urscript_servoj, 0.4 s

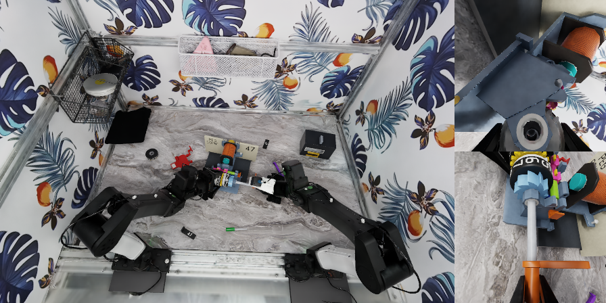R joints 24 71 34 -12 -24 -54, 261 -113 105, 38 62 -69, 92 -19 33, 14. L joints -36 85 26 31 13 -104, 290 47 104, 57 -69 -45, 54 -10 83, 56. Camera -144 17 936, 56 0 -83, 3 -100 2
servoj([0.4183, 1.2418, 0.5975, -0.2119, -0.4251, -0.9340]) # right
rq_move(216) # right
servoj([-0.6342, 1.4758, 0.4582, 0.5382, 0.2282, -1.8200]) # left
rq_move(100) # left

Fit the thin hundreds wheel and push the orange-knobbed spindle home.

servoj([0.4183, 1.2409, 0.5972, -0.2124, -0.4242, -0.9347]) # right
rq_move(255) # right
servoj([-0.6326, 1.4946, 0.4678, 0.5412, 0.2208, -1.8150]) # left
rq_move(139) # left
